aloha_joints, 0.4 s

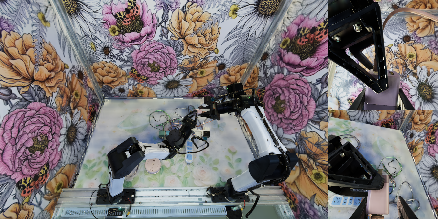R joints 5 90 97 -67 -51 -72, 333 -148 325, 26 79 -55, 95 -13 27, 40. L joints -59 109 62 67 -24 99, 327 -119 314, 78 -54 31, 26 -17 -95, 41. Camera -127 57 887, 64 -2 -76, -1 -100 1
[-1.033, 1.898, 1.083, 1.167, -0.413, 1.728, 0.44, 0.086, 1.570, 1.700, -1.172, -0.881, -1.253, 0.43]

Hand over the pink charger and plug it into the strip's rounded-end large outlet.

[-1.033, 1.898, 1.083, 1.167, -0.413, 1.728, 0.00, 0.099, 1.540, 1.680, -1.158, -0.863, -1.234, 0.37]
